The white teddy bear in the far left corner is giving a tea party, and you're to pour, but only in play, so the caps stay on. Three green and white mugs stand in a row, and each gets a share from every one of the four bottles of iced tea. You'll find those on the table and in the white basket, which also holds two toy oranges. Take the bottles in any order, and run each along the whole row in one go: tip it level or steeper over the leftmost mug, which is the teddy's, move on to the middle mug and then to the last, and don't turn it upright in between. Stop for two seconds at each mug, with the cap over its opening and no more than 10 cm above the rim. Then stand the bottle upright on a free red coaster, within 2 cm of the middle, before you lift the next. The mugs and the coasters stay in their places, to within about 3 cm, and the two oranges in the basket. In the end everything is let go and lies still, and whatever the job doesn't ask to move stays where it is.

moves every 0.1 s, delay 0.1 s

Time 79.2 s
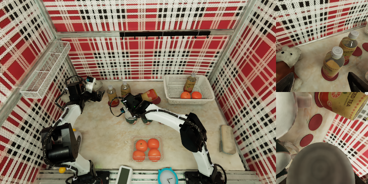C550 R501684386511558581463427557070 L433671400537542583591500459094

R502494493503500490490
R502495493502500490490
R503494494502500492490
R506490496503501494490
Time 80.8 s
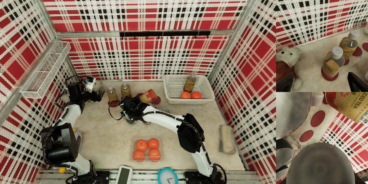C550 R501685384516555582453431555070 L433671400537542583591500459094

R499493500
R500494500
R500496500
hold
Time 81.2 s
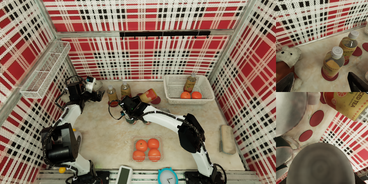C550 R501683384516554582454430555070 L433671400537542583591500459094

hold
R499502500
R499502500
R499502500
R499502500
R499502500
R499502500
R499502500
R499502500
R499502500
R499502500
R499502500
hold
hold
hold
R500502500
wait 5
R509500500
R518499500
R531499500
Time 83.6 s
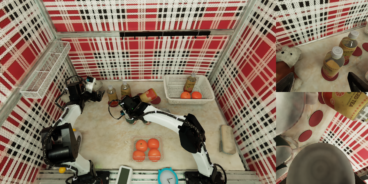C550 R501684383515555582454430555070 L433671400537542583591500459094

R540494500
R546490504
R546489506
R541493505
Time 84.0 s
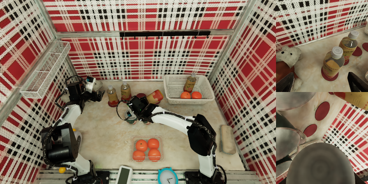C550 R515683383516556582455431556070 L433671400537542583591500459094

R537498504
R529500503
R524500503
R513499503
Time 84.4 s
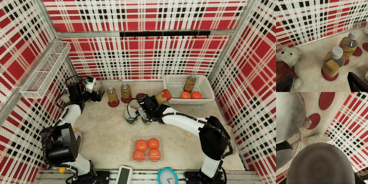C550 R526683383516556582455431556070 L433671400537542583591500459094

R507498502
R503498502
R503499501
R504500501
